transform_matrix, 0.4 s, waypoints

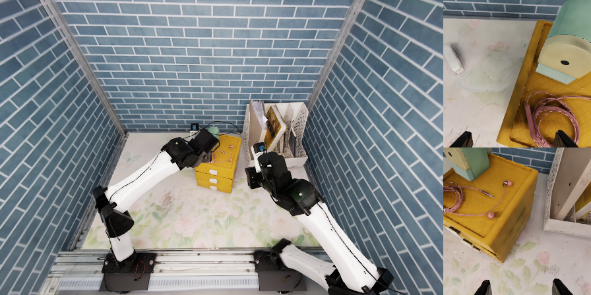R 256 -188 318, 76 20 -62, 26 -97 0, 50. L 360 34 289, 70 4 -71, 5 -100 -1, 67. Camera -117 -51 891, 64 -2 -77, -1 -100 2
right matrix: 0.596 0.257 0.761 0.256 0.161 -0.966 0.200 -0.188 0.787 0.003 -0.618 0.318; gripper: 0.050
left matrix: 0.709 0.048 0.703 0.360 0.024 -0.999 0.044 0.034 0.705 -0.015 -0.709 0.289; gripper: 0.067

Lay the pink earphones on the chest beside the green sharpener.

right matrix: 0.596 0.257 0.761 0.256 0.161 -0.966 0.201 -0.188 0.787 0.003 -0.617 0.318
left matrix: 0.642 -0.194 0.742 0.351 -0.127 -0.981 -0.146 0.085 0.756 -0.001 -0.654 0.309
